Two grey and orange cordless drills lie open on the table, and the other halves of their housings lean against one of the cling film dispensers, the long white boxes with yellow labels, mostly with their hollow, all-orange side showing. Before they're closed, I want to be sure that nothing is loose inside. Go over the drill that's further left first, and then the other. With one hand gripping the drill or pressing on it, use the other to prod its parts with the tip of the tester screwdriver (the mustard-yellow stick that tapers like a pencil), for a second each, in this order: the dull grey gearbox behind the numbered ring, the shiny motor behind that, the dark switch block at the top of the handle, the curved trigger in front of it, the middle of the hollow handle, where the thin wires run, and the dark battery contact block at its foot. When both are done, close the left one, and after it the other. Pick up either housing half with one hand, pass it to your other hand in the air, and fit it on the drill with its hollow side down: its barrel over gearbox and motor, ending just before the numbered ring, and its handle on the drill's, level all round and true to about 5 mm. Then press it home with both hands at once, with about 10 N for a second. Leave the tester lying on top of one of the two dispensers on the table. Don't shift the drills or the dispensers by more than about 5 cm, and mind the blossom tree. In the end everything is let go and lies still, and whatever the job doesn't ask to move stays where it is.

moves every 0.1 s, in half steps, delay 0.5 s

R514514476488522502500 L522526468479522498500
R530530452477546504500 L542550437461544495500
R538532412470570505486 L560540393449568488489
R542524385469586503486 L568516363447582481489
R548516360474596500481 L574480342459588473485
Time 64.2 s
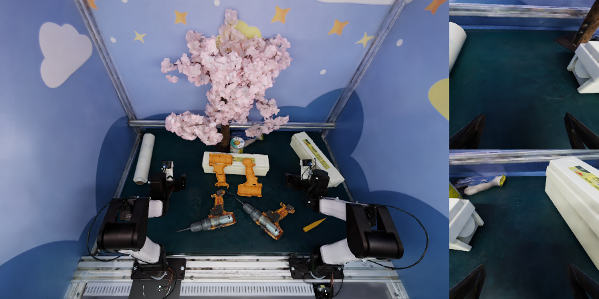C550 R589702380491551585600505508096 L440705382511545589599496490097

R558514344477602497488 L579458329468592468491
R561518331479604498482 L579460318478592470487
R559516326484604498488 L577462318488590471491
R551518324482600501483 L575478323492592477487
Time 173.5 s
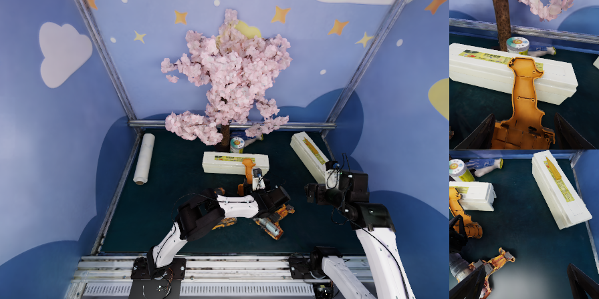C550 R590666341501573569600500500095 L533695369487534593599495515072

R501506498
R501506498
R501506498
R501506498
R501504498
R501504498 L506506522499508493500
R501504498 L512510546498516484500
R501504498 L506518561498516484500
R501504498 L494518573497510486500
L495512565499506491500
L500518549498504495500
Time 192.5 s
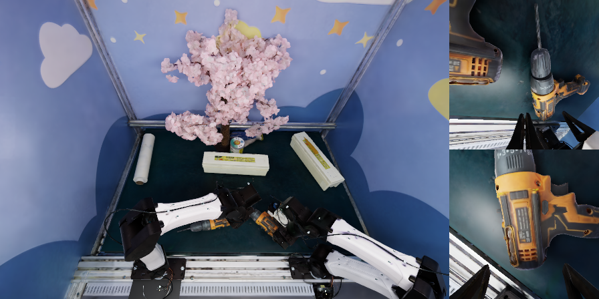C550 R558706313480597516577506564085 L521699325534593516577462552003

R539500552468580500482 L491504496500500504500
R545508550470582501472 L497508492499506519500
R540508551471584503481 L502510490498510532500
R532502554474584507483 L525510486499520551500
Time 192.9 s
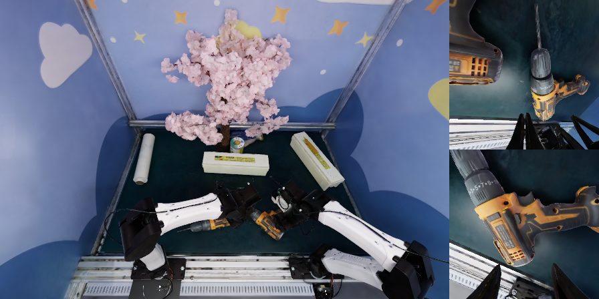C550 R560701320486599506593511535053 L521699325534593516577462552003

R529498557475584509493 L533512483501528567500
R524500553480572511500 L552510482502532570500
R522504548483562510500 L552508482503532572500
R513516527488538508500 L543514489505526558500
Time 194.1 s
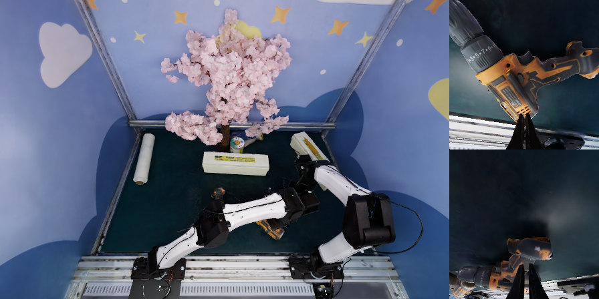C550 R575706344482598491581510442004 L553702321505599514595491530003

R499502491 L474512507501502513500
R499500491 L479510504502502512500
R501500492 L482506501501502509500
R500500496 L487506499500500506500
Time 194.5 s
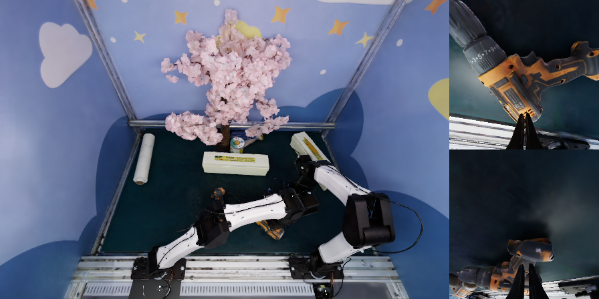C550 R575706344481598491580510441004 L552703321503599514595493530003

L492506499
L496502499
hold
hold
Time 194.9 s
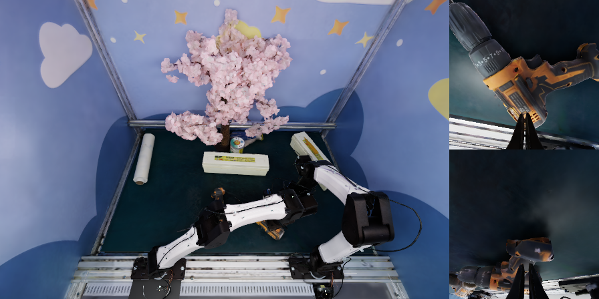C550 R575707343480597489580510440004 L550704321500599515596496529003

hold
R501508503502500501500 L504510501501500498500
R503514503504498500500 L506518502501500496500
R506520502 L506520500
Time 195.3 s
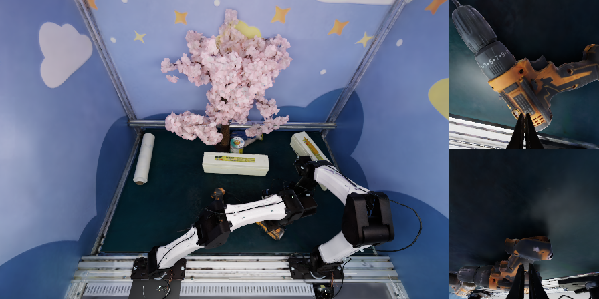C550 R575707343480597489580509440004 L549704321497599515596498528003

R509518506 L509514499503500493500
R510516508504500500500 L511502500502500490500
R510512508 L509504499501500492500
R508512507 L505508498500500496500
R509510506503496497500 L503514497498500499500
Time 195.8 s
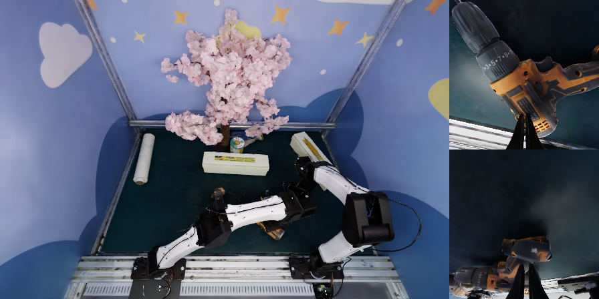C550 R575708342480597487579508440004 L547707321494599514596501528003

R507512503503496497500 L501518496
R510514502502496494500 L500522496497500501500
R508514501501496496500 L500522496
R508514501501496496500 L500522496
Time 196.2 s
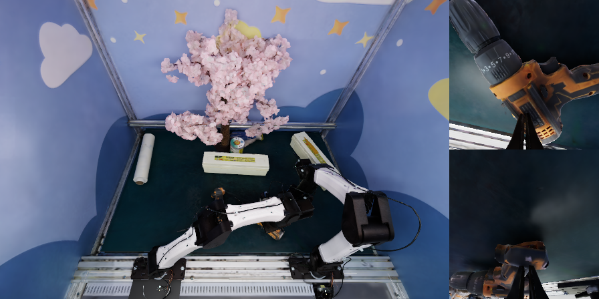C550 R576710341480597487578508438004 L547709320495599515596500528003

R507514503501496496500 L500522496
R507514503501496496500 L500522496
R507514503501496496500 L500522496
R507514503501496496500 L500522496
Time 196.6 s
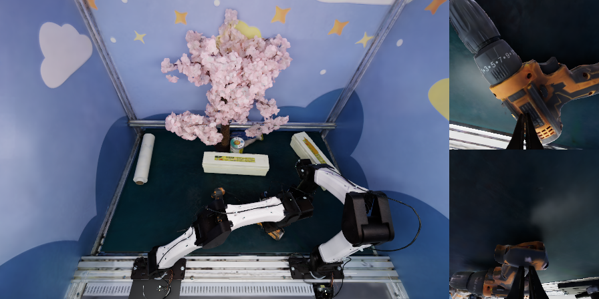C550 R576711341480597487578508438004 L547709320495599515596500528003

R507514503501496496500 L500522496
R507514503501496496500 L500522496
R507514503501496496500 L499522497
R507514503 L499522497
R507514503 L500522496
R507514503 L500522496
R507514503 L500522496
R510516497500498496500 L498530495496500505500
R509518493496500494500 L495536491493500506500
R509518493496500494500 L497534492495500507500
R509518495496500494500 L497534492495500507500
R509518495496500494500 L497534492495500507500
R509518495496500494500 L496534494495500507500
R509518495496500494500 L496534494495500507500
R509518495496498494500 L496534494495500507500
R509518493496498494500 L496534494495500507500
R509518495496500494500 L496534494495500507500
R509518495496500494500 L496534494495500507500
R509518495496500494500 L496534494495500507500
R509518495496498494500 L496534494495500507500
R509518495496498494500 L496534494495500507500
R509518495496500494500 L496534494495500507500
R509518495496500494500 L497534492495500507500
R509518495496500494500 L497534492495500507500
R505512493497500497500 L495522496496500505500
R501504492496500499500 L494510498499500504500
R501494492 L493498497
R502486490 L491488496
R503472488494500500500 L487474495498500506500
R503460486494500500500 L489462496
R503446497499498497500 L504448500
R504438510507498499500 L512444503501502496500
R510436519519490495508 L498446516505506493500
R514440523531482493508 L474454528509510495500
R523428524546470488524 L427444542512514496512
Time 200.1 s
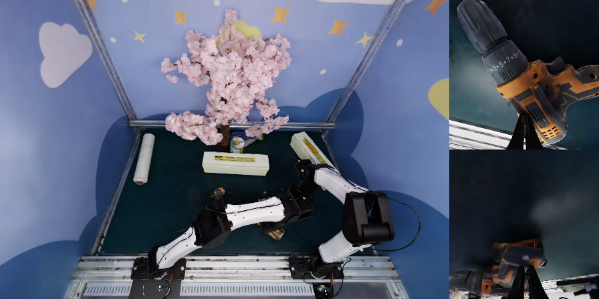C550 R576710339480597484578507438004 L545708320493599514596503528003

R528416526558462484520 L403412558520516489512
R532406528568458482530 L385390566525516482517
R535404527573456480521 L383386565528518479511
R534412522566458479521 L380404557529518481516
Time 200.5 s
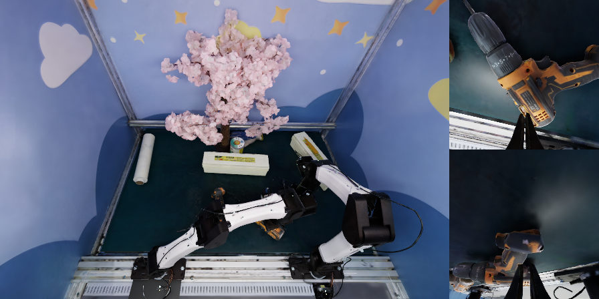C550 R576705340480597485579507439009 L546703321493599515596503527003

R532418522562462480510 L375418553527520485511
R525434519550472483505 L379418550530520484516
R518446514539482488500 L382410552531522482511
R512462513527490491500 L387408556532526480516
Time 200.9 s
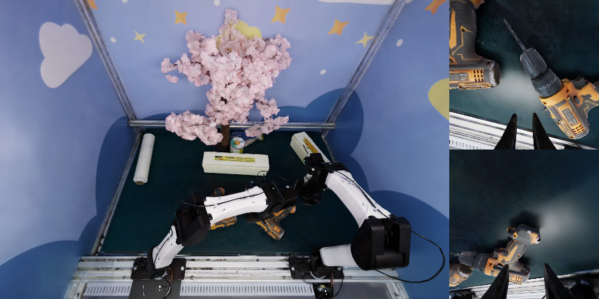C550 R579694342485599508588517456044 L525696327490598519597506521022

R507472516520494493500 L390412559530528480511
R506478517515496495500 L390420564529530481509
R505478515515496495500 L395426563527534481500
R505478515515498495500 L396428560529534481500
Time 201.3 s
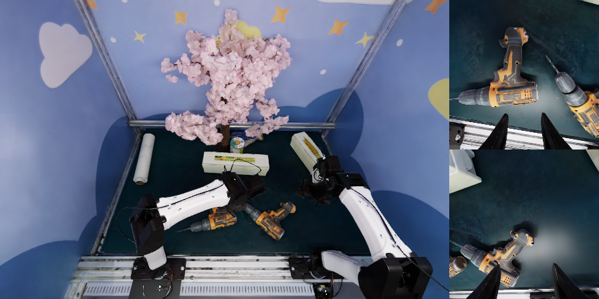C550 R583684342489595531595520474059 L501685333494596529599501515043

R505478515514498497500 L400426557535532484500
R503480514514498497500 L423434542533522487500
R502484512510498497500 L442442533530512489500
R501488507507500499500 L482458523523512490500
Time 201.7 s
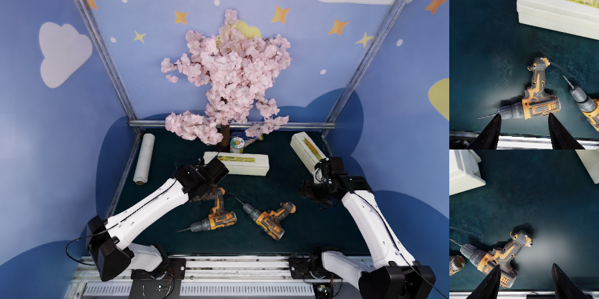C550 R584682342489593534596519477059 L478674342502592540599494510058

R500494504 L505468519519512490500
R499494504 L517470517518512492500
R499496502 L517470516519510490500
L517470516519508490500
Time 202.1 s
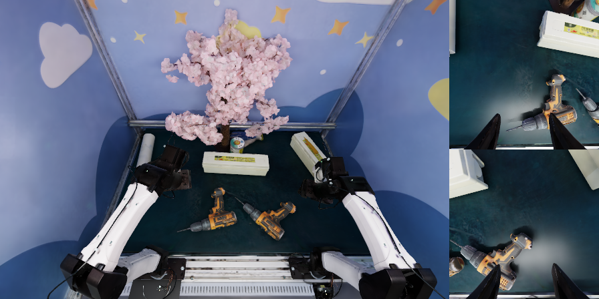C550 R584681343490592538596519479059 L456666349506587548599489507059

L517470516517506490500
L514470514516504491500
L510478513511502494500
L505484509508502497500
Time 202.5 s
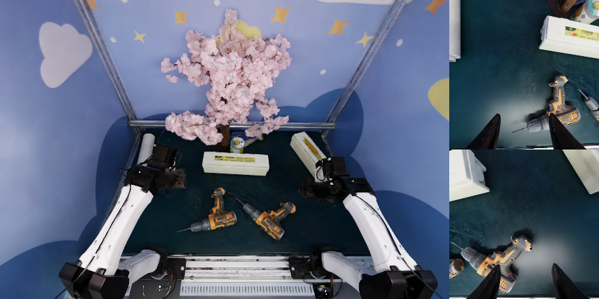C550 R585680344491591539596519480059 L453665350508587549599488504059

L502490505
L501494503
L499496502
L500496500
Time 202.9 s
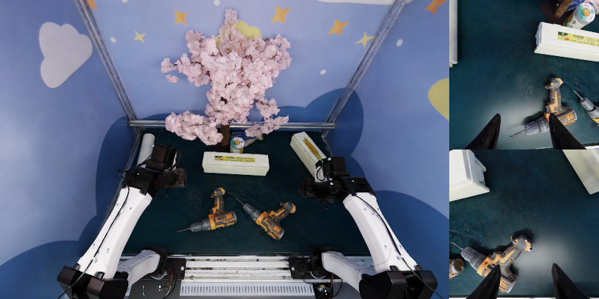C550 R585680344491591539596519480059 L455663351512584553599486501059

L498496499
hold
hold
hold
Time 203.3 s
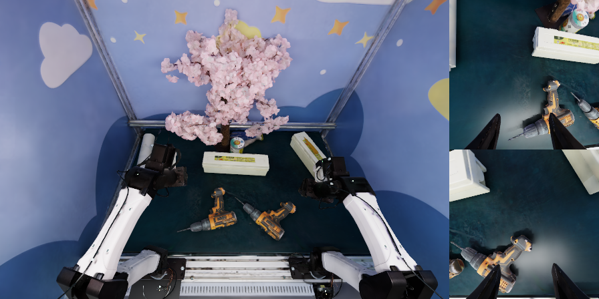C550 R585680344491591540596519480059 L456662352513582555599484500059

hold
hold
hold
hold
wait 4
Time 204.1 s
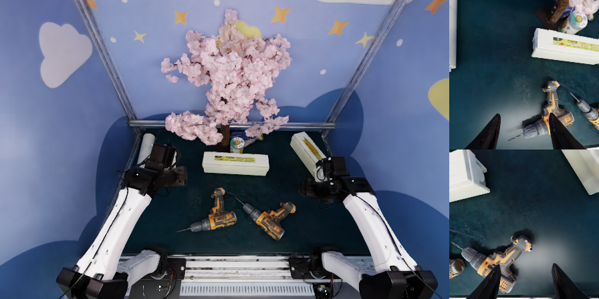C550 R585680344491591540596519480059 L456662352513582556599484500059

hold
hold
hold
hold
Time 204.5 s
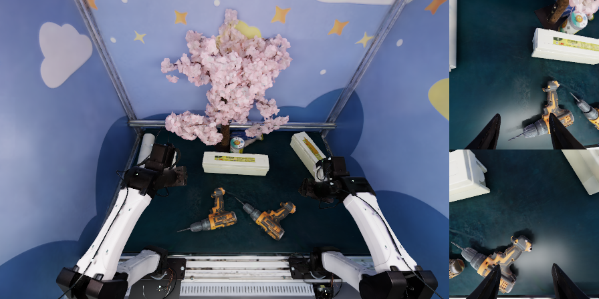C550 R585680344491591540596519480059 L456662352513582556599484500059

done
